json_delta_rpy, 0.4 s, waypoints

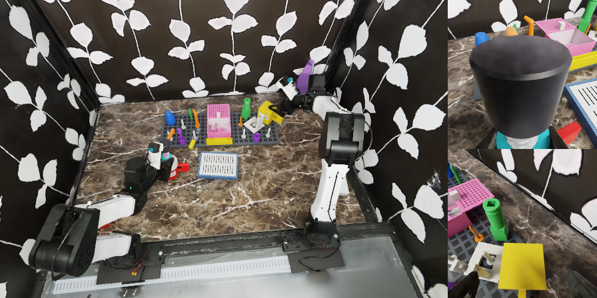R 546 -280 142, 59 63 -51, 73 -68 0, 84. L 324 193 103, 84 -38 -40, -40 -92 2, 40. Camera -160 3 880, 55 -4 -84, -9 -100 -1

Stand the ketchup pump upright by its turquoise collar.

{"right": {"position": {"x": -0.1, "y": 0.1, "z": 0.0}, "grip": 0.93}, "left": {"position": {"x": -1.4, "y": 6.2, "z": -3.4}, "rotation": {"roll": 0.4, "pitch": -0.6, "yaw": 1.6}, "grip": 0.00}}
